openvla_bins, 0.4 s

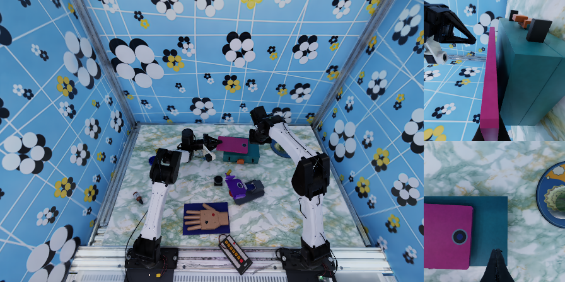R 231 1 969, 6 27 96, 100 5 -8, 0. L 43 10 1037, 99 -8 11, -2 71 71, 9. Camera 883, 0 -64 -77

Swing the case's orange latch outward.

129 128 128 128 128 128 0 96 114 94 89 124 124 0
